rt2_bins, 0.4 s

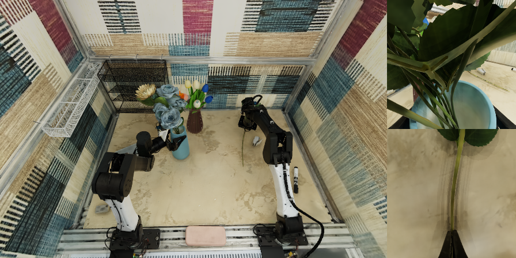R 579 -271 20, 32 -14 -94, -41 -91 0, 3. L 422 126 189, 57 -82 0, -82 -57 2, 77. Camera -115 65 884, 62 -1 -78, -2 -100 0

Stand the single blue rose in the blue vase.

0 127 129 129 128 128 128 255 128 128 128 128 128 128 158
